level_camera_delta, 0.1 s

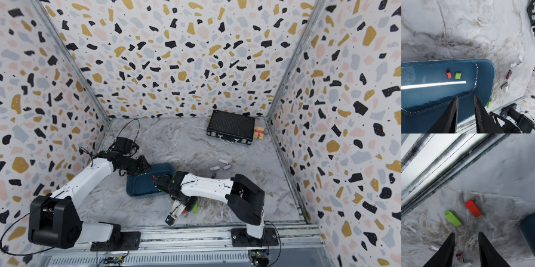R -54 813 233, 7 100 0, -83 6 55, 33. L -252 759 386, 44 86 27, 84 -50 22, 27. Camera 880, 1 78 63, 100 -1 0

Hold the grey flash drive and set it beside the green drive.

R525486522509567499501 L506482499504517475499
